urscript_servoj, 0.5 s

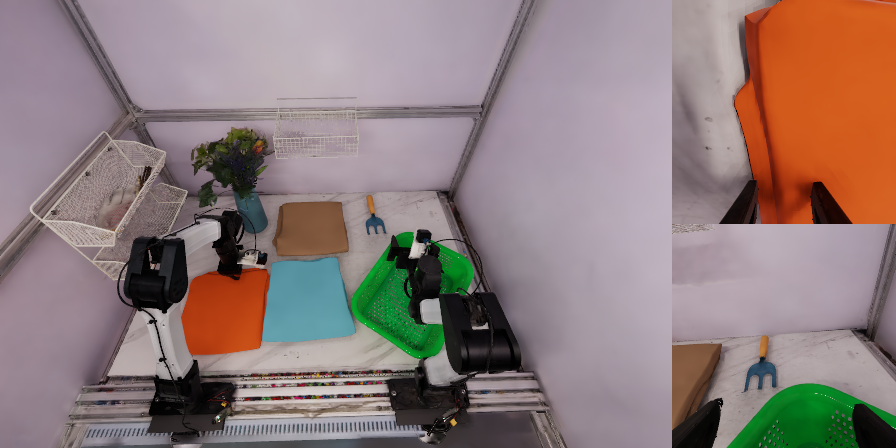R joints 0 85 18 62 1 6, 388 -303 160, 100 -2 -9, -2 -100 -9, 92. L joints -6 117 83 -56 0 81, 370 264 20, -2 1 -100, -100 -4 2, 37. Camera -137 -67 864, 65 -1 -76, -2 -100 0
servoj([0.0044, 1.4791, 0.3150, 1.0784, 0.0230, 0.0996]) # right
rq_move(1) # right
servoj([-0.1132, 2.0431, 1.4493, -0.9786, -0.0047, 1.4177]) # left
rq_move(153) # left

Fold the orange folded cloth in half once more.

servoj([-0.1112, 2.0567, 1.4114, -0.9204, -0.0034, 1.4028]) # left
rq_move(226) # left
